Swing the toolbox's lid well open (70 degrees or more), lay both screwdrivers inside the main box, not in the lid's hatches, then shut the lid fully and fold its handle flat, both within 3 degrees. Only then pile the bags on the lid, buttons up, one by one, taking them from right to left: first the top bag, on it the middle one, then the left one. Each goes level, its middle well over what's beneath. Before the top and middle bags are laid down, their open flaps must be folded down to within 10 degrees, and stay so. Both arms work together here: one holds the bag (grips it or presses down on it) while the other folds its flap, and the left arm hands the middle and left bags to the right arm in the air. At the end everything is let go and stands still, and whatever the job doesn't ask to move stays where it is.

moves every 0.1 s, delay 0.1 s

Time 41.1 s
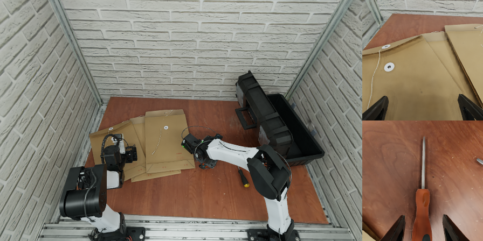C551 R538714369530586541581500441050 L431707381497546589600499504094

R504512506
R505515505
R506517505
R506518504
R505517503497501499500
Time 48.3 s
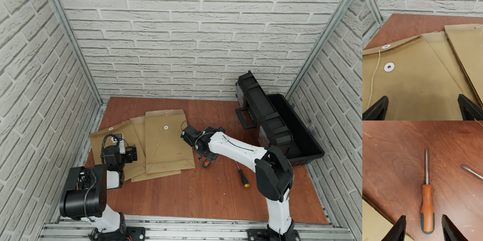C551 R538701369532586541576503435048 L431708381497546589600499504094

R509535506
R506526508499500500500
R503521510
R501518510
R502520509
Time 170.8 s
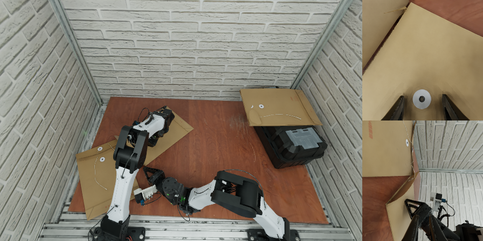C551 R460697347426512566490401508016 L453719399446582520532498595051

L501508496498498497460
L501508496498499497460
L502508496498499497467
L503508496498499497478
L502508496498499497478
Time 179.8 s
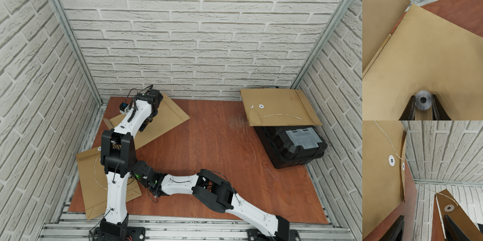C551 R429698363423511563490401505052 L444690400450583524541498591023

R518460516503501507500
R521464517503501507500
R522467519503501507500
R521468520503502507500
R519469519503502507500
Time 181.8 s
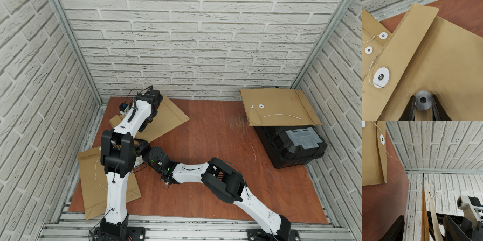C551 R444688379426503567497400502052 L443690399449583522541501591023

R480511470498492498500 L502499509504500499490
R481512471498492498500 L502499509504500499490
R489512484498495498500 L502499509504500499490
R498512499499498498500 L502499508504500499490
R502511506 L502500506
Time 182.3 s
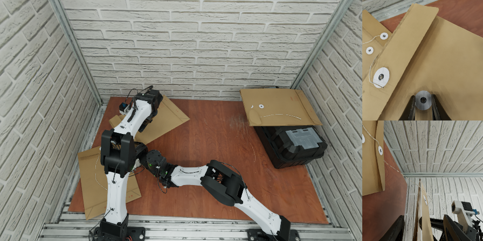C551 R440686371423502563499400502052 L443690399449583522541501591023

R504511507 L501501503
R503511507
R502510504
R500510500
R499509499 L500501498
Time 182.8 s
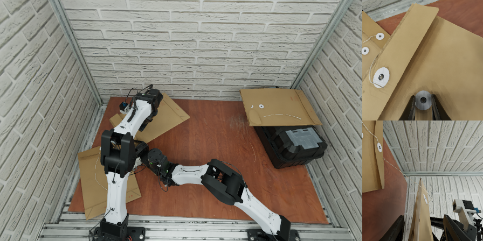C551 R441687373423502564499400502052 L444689401450583525541498591023

R499508499 L500501498
R499506498 L500501498
R499502499 L500501498
L500501498
L500501498
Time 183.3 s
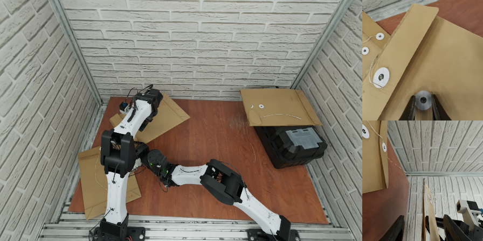C551 R441689373423503564497400502052 L444689401450583525541498591023

L500501498
R500499499500500499460 L500501498
R500499499500500500460
R500499500500500500468
R500498500500500500488
hold
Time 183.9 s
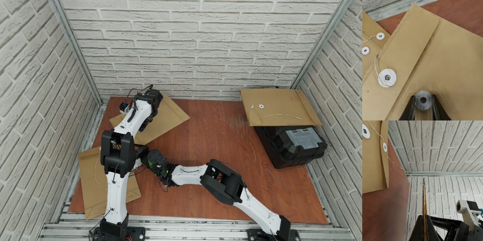C551 R441689373423504564497400502005 L444690400450583524541498591023

hold
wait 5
L500500501500500500508
hold
hold
hold
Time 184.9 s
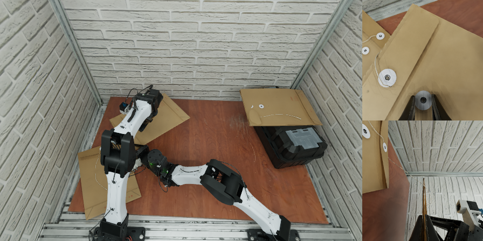C551 R441689373423504564497400502004 L444690400450583524541498591023

hold
L501497500500500500514
L502495500500500500513
R500497500 L506482497500500500511
R500493501 L510470494
R500500508500501501497 L502470487500502501515
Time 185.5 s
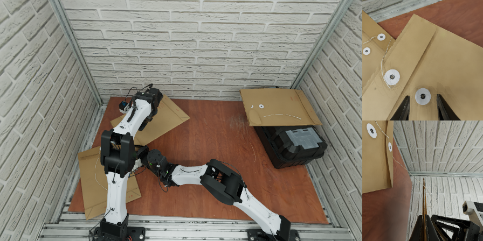C551 R441691373423507564494400504004 L444686401450583525541497591038

R500509515499502500497 L496479480498505502513
R499517521498502498497 L484486471497508503507
R500526527497503497497 L478483471499511503500
R501534529495503495497 L474481474502513502500
R501538527494503495497 L470482479505514502500
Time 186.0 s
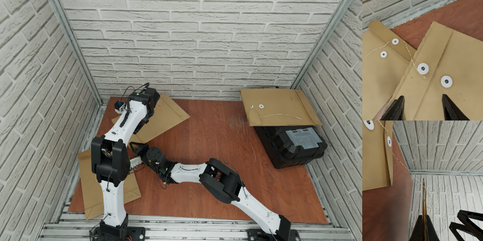C551 R441694379424508565493400505004 L441679390450583526547500588051

R499537525494502495497 L470489481505515502500
R498534524494502495497 L472495483505517502500
R499525516496501497497 L474500486505519501500
R500517509497501498497 L475503488506520501500
R500510504 L476508490507521501500
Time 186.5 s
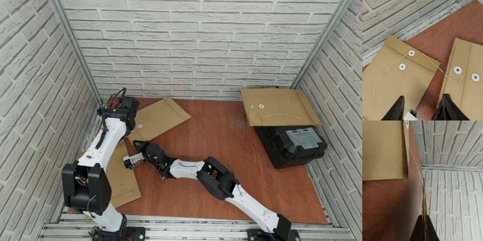C551 R441704387427517567487401511004 L426675376452580536560500580051

R498507502 L477511493508522502500
R498505502 L479517497508523502500
R498504502 L480520500509524503500
R498505501 L489512509508520502500
R499504501 L491514511509520502500
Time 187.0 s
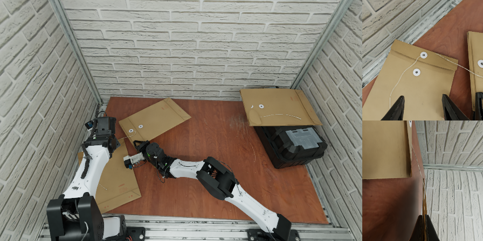C551 R441706388428518567487402512004 L414684365458579545574500567051

R500502501 L490516514510520502500
L490518509508517502500
R500498500 L492517510508517502500
R500498501 L495513516510517502500
R500498501 L494514514510515502500
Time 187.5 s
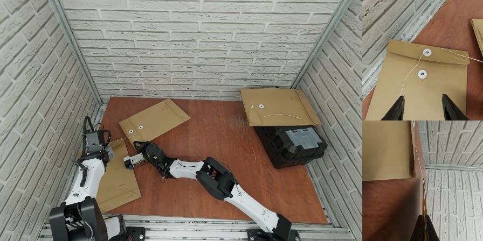C551 R441707388428518567487402513004 L409695363466578552584500555051

R500498501 L496509514509513502500
L497505516509512502500
L498505516508511502500
L498507513507509502500
L499509511505508501500
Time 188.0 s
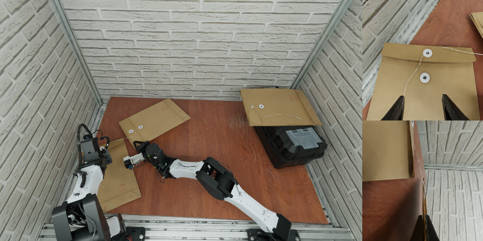C551 R441707388428518567487402512004 L406700363469575559589500546051

L499507511505507501500
L499506511505507500500
L499507510505506500500
L499507509505506500500
L500505509504505500500
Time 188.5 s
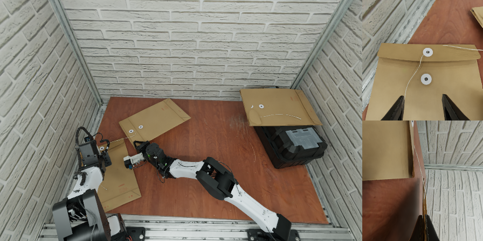C551 R441707388428518567487402512004 L405704363471574560590500543051

L501502510504505500500
L501500510505504500500
L501499509505504500500
L501500508504503500500
L502500508504503499500
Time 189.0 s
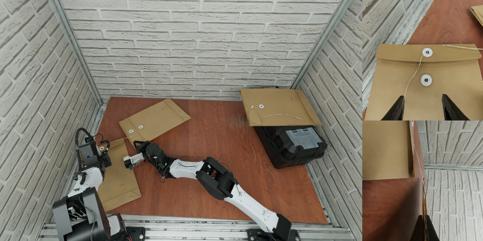C551 R441707388428518567487402512004 L405705363472574562591500541051

L502500507503503499500
L501500504
L500499502
hold
hold
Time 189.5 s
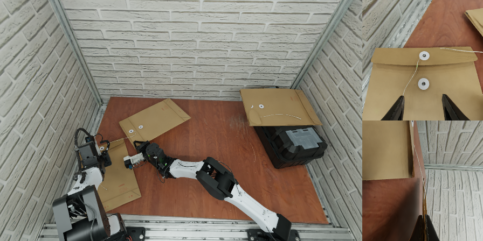C551 R441707388428518567487402512004 L405704365474572565592499538051

hold
hold
L499512503499499500500
L497522507499498500500
L497520507
L497518508
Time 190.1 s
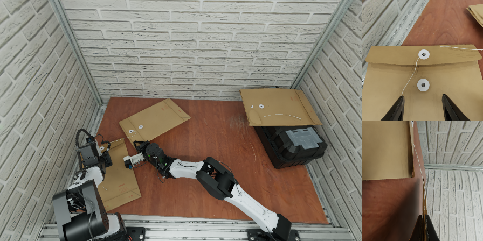C551 R441707388428518567487402512004 L405709365475574563592498538051

L496510511504498502500
L496512511504497502500
L497512508503497501500
L497508507503498502500
L498505507503498502500
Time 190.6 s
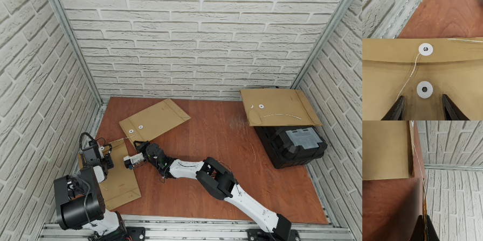C551 R441707388428518567487402513004 L404717367475574563592498539051

L499503505502498501500
L500503504
L501505503
L501508502
L501510501
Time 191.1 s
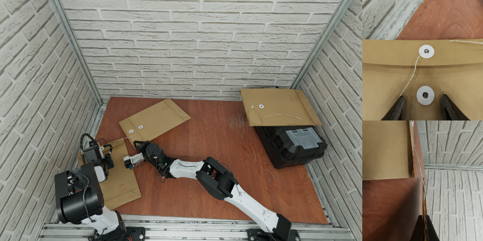C551 R441707388428518567487402512004 L404719368474572564592498539051

L502508500
L503508498
L504508496
L504508496497499499500
L504508496497499499500
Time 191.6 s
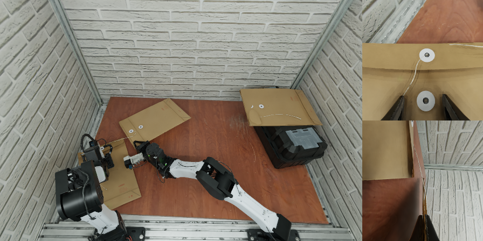C551 R441707388428518567487402512004 L403719370473570566592499540051

L504508496497499498500
L504508495497499498500
L504507495497500498500
L504507495497500498500
L503507495497500498500
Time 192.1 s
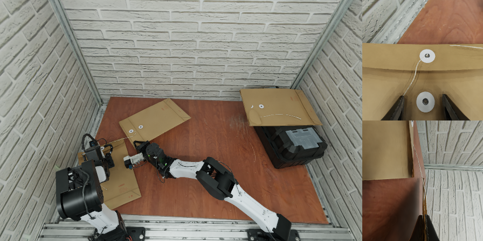C551 R441707388428518567487402512004 L403719370471570566591499541051

L503507495497500498500
L503507494497500499500
L503507495497501499460
L503507495497501499460
L503507494497501498466
L502507494497500498478
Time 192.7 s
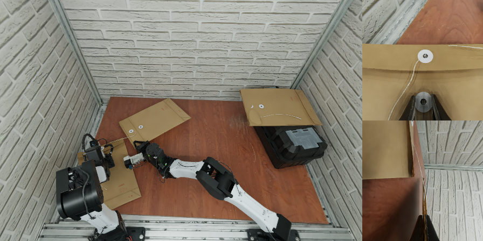C551 R441707388428518567487402512004 L403719370471569566591499541023

L502507494496500498478
L502507494496500499478
L501506494497500499490
L501506495497500499490
L501506495497500499490
L501506495497500499490
L501506495497500499490
L501506495497500499490
L501506495497500499490
L501506495497500499490
R506493500501500501497 L505496499498503499490
R511486501501501501497 L509486503499507500490
R523473502502502502497 L519471506499513500490
R532454504504504503497 L527455510500519500490
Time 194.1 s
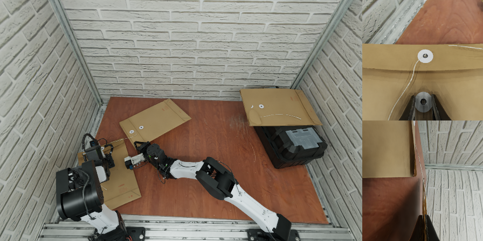C551 R442709388428519567486402513004 L404719370473571565592499540023

R539427507506505507497 L534442514502525501490
R527430507507504508497 L522446518506519502490
R529427506508505508497 L520437522509520503490
R534433503507505507497 L523434523510522504490
R544439501505506504497 L529423526511525504490
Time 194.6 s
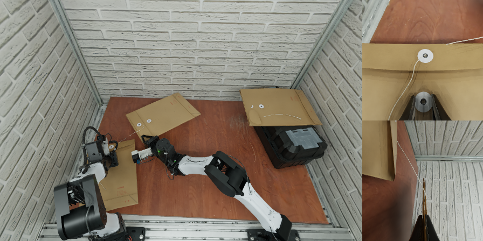C551 R453695390430514570491401510004 L416711368492578562598496519023

R534448503505505504497 L521430526514520505490
R536444505506506505497 L523432523513520504490
R540445503505506505497 L527435519512522504490
R550449500504507503497 L534428521512526503490
R539455501504505503497 L525435521515520504490
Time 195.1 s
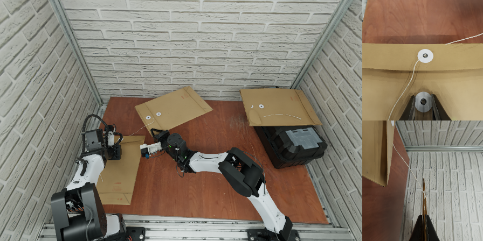C551 R467682391433510574493401508004 L427697372509578561600493494023

R541452502504506504497 L527436519515520503490
R541460499504506503497 L529443516513520503490
R547466496502506501497 L533438519514522503490
R545467497503505501497 L530441520515520502490
R546467498503506502497 L530450517514519502490
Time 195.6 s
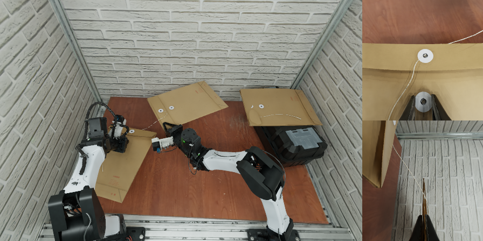C551 R482671392438507578496400506004 L439684375524577559595493470023

R546470496503505502497 L531455516512519501490
R545475494502505501497 L532455516513519501490
R546476494502504501497 L533454518514519501490
R548477493502504501497 L534455517515519501490
R548479492502504501497 L535456517515519500490
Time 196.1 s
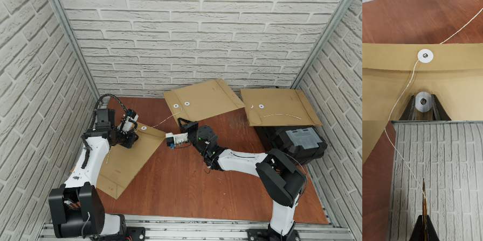C551 R499664393444506583497400505004 L451678376537577551587491451023

R548482492502504501497 L535457516515518500490
R547485491502503501497 L535458516515518499490
R546487491502503500497 L535459516515518499490
R544487491502503500497 L534461516515518498490
R539487490502503501497 L532462515515516498490
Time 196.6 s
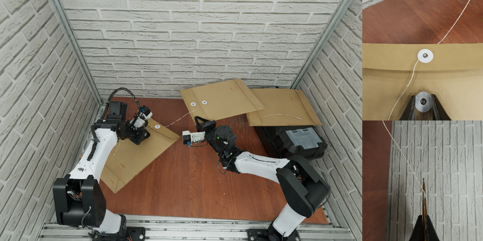C551 R518661392450506587498400505004 L464675377548577542574490434023

R533489490 L528463514515514498490
R528492490501501500497 L524463514515512497490
R521494491 L518464514515510497490
R517495491 L515465515515509497490
R515496491501500499497 L514465514515508497490
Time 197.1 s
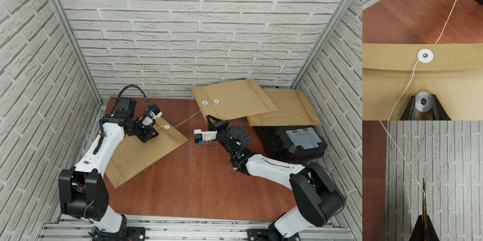C551 R529658392453504588499400504004 L473674378554577535565489425023

R514497491 L514465514515507497490
R514497492 L513465514515507497490
R514496492501501500497 L513465515515507497490
R514496492 L512465515515507497490
R513495491 L512466515515506497490
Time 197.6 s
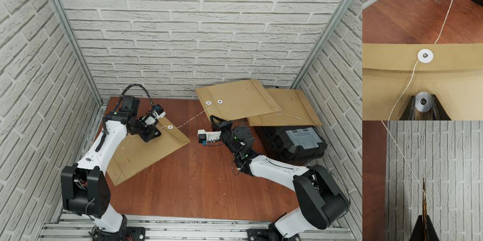C551 R533659392454505589498400504004 L476673378555577532561489421023

R510494491 L510466514515505496490
R507494492 L508466514515504496490
R505495492 L507466514515504496490
R505496492 L506466514515504496490
R505496492 L506467515515504496490
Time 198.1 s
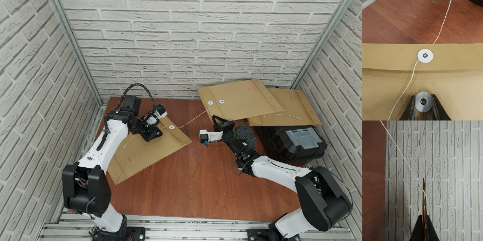C551 R535658391454504589499400504004 L477673378556577531559489420023

R505496492 L506467515515503497490
R504496494 L505470514514502497490
R503499497 L503478510511502498490
R501502499 L502484506508501498490
R501504500 L501488503505501499490
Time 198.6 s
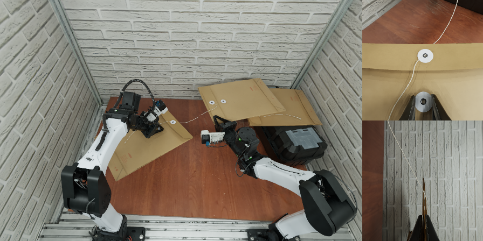C551 R536657390454503589499400503004 L479668381559572536556495418023

R500503500 L500490501504500499490
R500502500 L499493500
R500502500 L499497499
hold
L499504499
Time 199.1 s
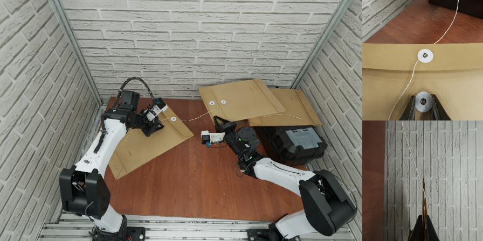C551 R536657390454503589499400503004 L479664382560570539556498417023

L499504499
L499504500
L499504499
L500504499
L500504499
L500504499
L499504499
L499504499
L499504499
L500503500
hold
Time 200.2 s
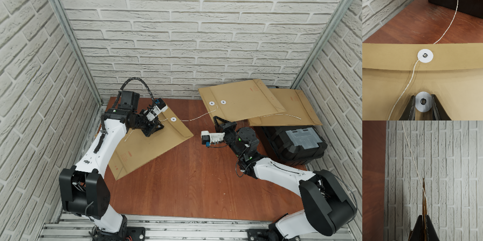C551 R536657390454504589499400503004 L479665381560570539556498417023

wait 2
R511500500500501500497 L508501500499503501490
R521500499500503500497 L517500500499507501490
R535500499500504500497 L528500501499512501490
R540498498500504500497 L536498502500515500490
R534499498 L533498501500514500490
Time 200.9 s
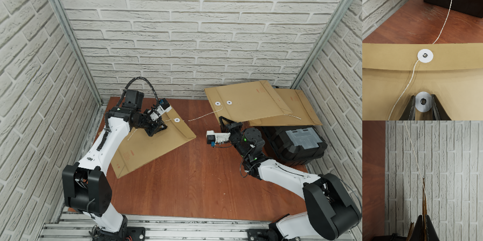C551 R545658390458504591499400504004 L484665382562571534551498414023

R532501497500502500497 L534498498500515500490
R532504497499502500497 L536497498500517500490
R533505498 L536497498500517500490
R535504499500502500497 L538499496499518500490
R535504499500502500497 L539501494498518500490
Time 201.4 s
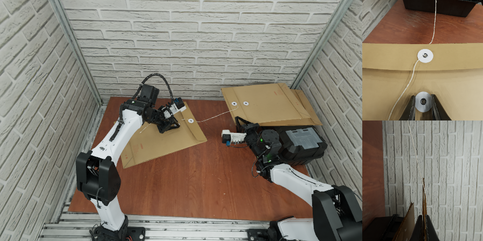C551 R562658390465504593499400504004 L498664382567570523533499406023

R531504498 L536501494498517500490
R531506498501502500497 L537502493498517500490
R529507498 L535502493498517500490
R527509499501501500497 L534502493498516500490
R516503500 L523503492498512500490
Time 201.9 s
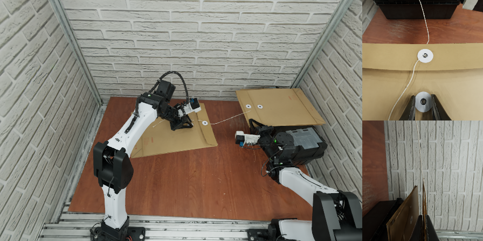C551 R578662389471506595500400506004 L513664382570570509514499401023

R509506501 L516504491497510500490
R505510501502499500497 L511503492497508500490
R508515501 L513501496498508500490
R507513502 L512503495498507500490
R504509502 L510504494498506500490
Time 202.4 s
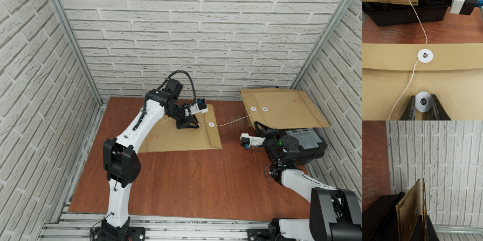C551 R583665389472506596500400506004 L518664382571570503504500400023

R502507502 L507504493497505500490
R501508502 L506503495497505500490
R501509502 L506502496498504500490
R502509502 L506503496498504500490
R501507501 L505504495497504500490
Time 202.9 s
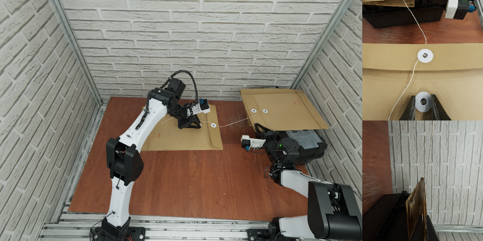C551 R584669389471505596500400505004 L520664381571571500501499400023

R501504501 L505503496498504500490
R500503502 L504504496498503500490
R500503502 L504504496498503500490
R500504502 L504503496498502499490
R500503502 L503502498
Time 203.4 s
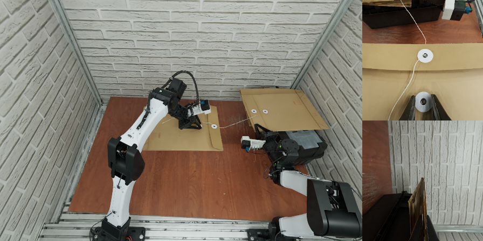C551 R585669389471504596500400504004 L521665381571571498499498400023

R500504502
R500503501
hold
hold
hold
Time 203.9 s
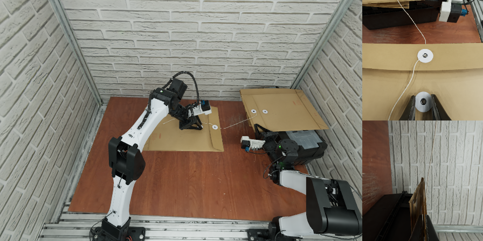C551 R585670389471504596500400504004 L521665380571570496498497400023

hold
hold
R500503497500501500514
R500504493
R500504494500500500519
R500501497500500500509
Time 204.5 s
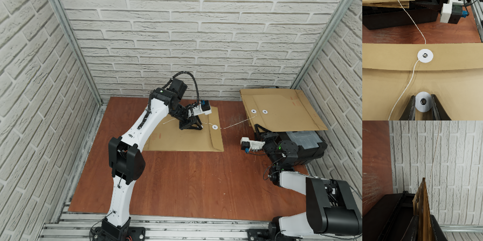C551 R585671388471504596500400504019 L521665380571570496498497400023

R500497499501500500526
R500498499500500500522
R500499497500500501520
R499500495500500501510
R498500489500500501505
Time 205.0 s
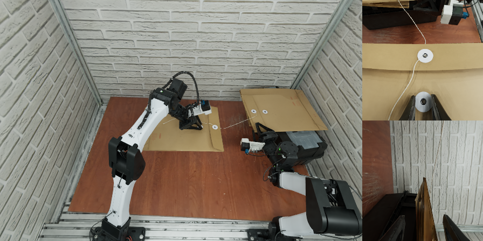C551 R584672388471504596499400504053 L521665380571570496498497400023

R497497483
R494494471
R492494463
R494498472
R482497480498494501494
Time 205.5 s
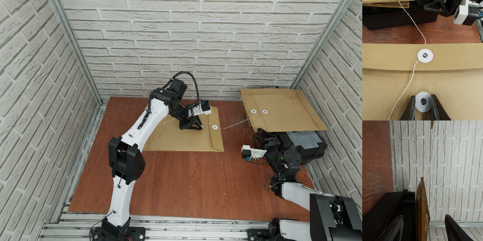C551 R583670378471500596499400500056 L521665380571570496498497400023

R471497486496488501494
R474501489495489501500
R468499489496485501510
R462500491496482501510
R466499493496483501505
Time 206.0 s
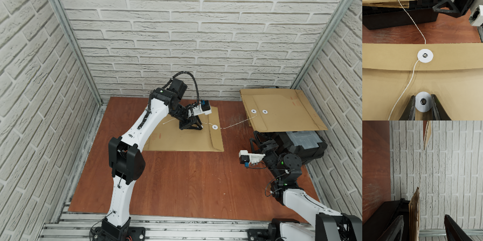C551 R575667372460500592499400499057 L521665380571570496498497400023

R462495492497481501500
R459493492498479501500
R464494493498482501500
R462497491497480501500
R459497488497479501500
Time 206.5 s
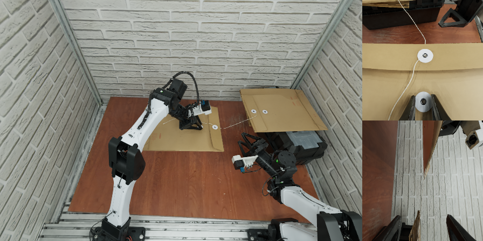C551 R562666369441501580499400500060 L521665380571570497498497400023

R465497491498482501500
R464497489498481500500
R465496489498481500500
R469494490499483500500
R471494490499485500500
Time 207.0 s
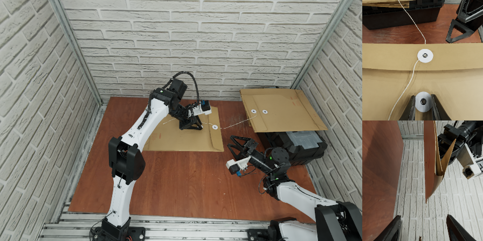C551 R549667365424502565499400502060 L521665380571570497498497400023

R475496491499486500500
R475496491499487500500
R480496493499489500500
R482494494499491500500
R484494495499492500500
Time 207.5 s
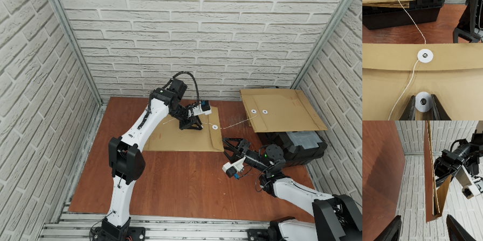C551 R542666362415503553498400502060 L521665380571570497498497400023

R485495496499492500500
R486497496498493500500
R486498496498493500500
R485497495499493500500
R488497497499494500500
